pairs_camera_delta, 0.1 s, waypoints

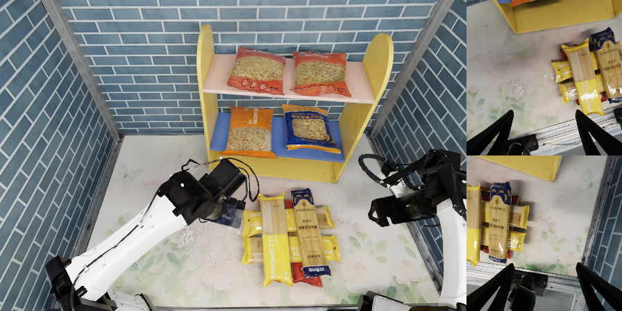R 413 153 711, -6 37 93, 98 -15 13, 88. L -35 145 711, 14 26 96, 96 20 -19, 91. Camera 882, -1 -64 -77

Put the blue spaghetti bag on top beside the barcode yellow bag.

R: position x=+0 y=+0 z=+0 rotation rx=-0.2 ry=+0.3 rz=-0.1 grip=+1 | L: position x=-9 y=+15 z=-3 rotation rx=-4.1 ry=-0.5 rz=+3.7 grip=+1
